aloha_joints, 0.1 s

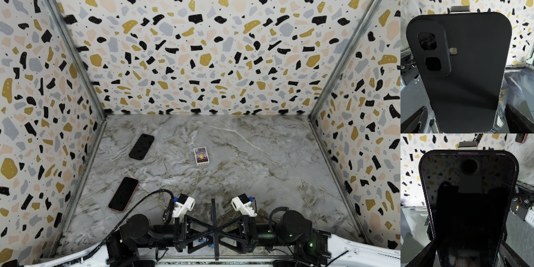R joints 69 41 18 22 -22 91, 47 -4 250, 0 100 -2, -1 -2 -100, 73. L joints -63 32 11 25 26 -92, 49 30 250, 0 -100 6, -1 6 100, 88. Camera -138 62 889, 65 -1 -76, 0 -100 1
[-1.105, 0.566, 0.196, 0.439, 0.453, -1.603, 0.95, 1.207, 0.711, 0.310, 0.379, -0.378, 1.589, 0.79]

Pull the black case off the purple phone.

[-1.073, 0.513, 0.186, 0.396, 0.489, -1.608, 0.97, 1.207, 0.711, 0.310, 0.379, -0.378, 1.589, 0.65]
